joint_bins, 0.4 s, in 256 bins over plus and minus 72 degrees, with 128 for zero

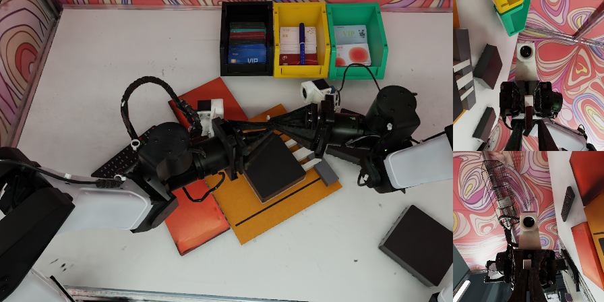R joints 16 114 38 74 -67 103, 329 -50 143, 13 99 1, -24 4 -97, 6. L joints -41 102 33 63 23 -99, 305 -32 152, 46 -88 -10, 22 0 97, 14. Camera 18 3 696, 42 6 -91, 2 -100 -5

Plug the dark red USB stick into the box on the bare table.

128 128 128 128 127 128 0 127 127 127 128 127 128 40
